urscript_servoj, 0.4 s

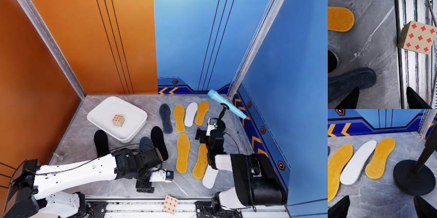R joints 1 89 21 43 5 3, 381 -313 81, 91 -8 -41, -9 -100 -1, 92. L joints -67 89 66 -50 9 27, 103 -12 107, -2 -30 -95, -100 9 0, 73. Camera -61 -64 788, 65 0 -76, 0 -100 -1
servoj([0.0152, 1.5597, 0.3709, 0.7496, 0.0903, 0.0548]) # right
rq_move(0) # right
servoj([-1.1730, 1.5590, 1.1437, -0.8711, 0.1500, 0.4728]) # left
rq_move(52) # left

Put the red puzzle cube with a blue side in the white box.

servoj([-1.3181, 1.6268, 1.2121, -0.8533, 0.1702, 0.4834]) # left
rq_move(50) # left
